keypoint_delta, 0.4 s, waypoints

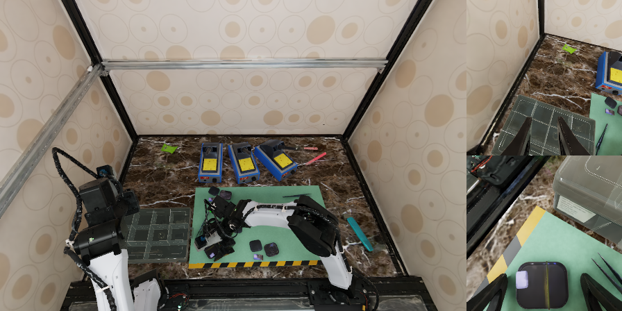R -75 876 267, -52 78 -35, -56 0 83, 81. L -329 608 339, -28 61 74, 94 0 35, 27. Camera 898, 1 77 63, 100 -1 0

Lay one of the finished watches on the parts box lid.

R500502499505501497500502505 L500500500496500499504500502
